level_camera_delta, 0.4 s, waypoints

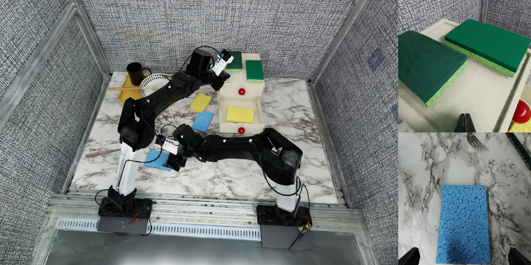R -128 820 409, -70 70 17, 23 -1 97, 83. L 118 662 705, 76 41 50, 54 2 -84, 0. Camera 900, 0 84 54, 100 0 0

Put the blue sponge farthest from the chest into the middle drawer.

R494527502500501499510 L499514497495501502500
